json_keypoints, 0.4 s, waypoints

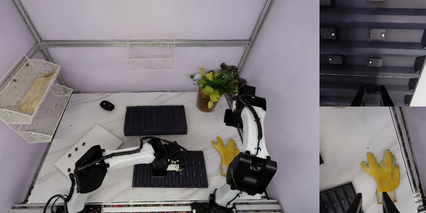R 331 -410 212, 28 -9 -96, -30 -95 0, 27. L 171 -66 43, 3 -4 -100, -100 2 -3, 17. Camera -121 -55 905, 63 -2 -77, -2 -100 0
{"right": {"points": [298.1, -399.3, 327.3, 338.4, -387.8, 212.4, 324.1, -432.5, 212.5]}, "left": {"points": [168.4, -60.8, 163.3, 153.1, -65.3, 42.9, 189.9, -66.1, 43.9]}}

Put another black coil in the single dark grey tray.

{"right": {"points": [298.1, -399.1, 327.4, 338.3, -387.7, 212.5, 324.1, -432.2, 212.6]}, "left": {"points": [169.4, -62.2, 141.6, 158.8, -60.8, 21.5, 180.5, -61.3, 21.6]}}
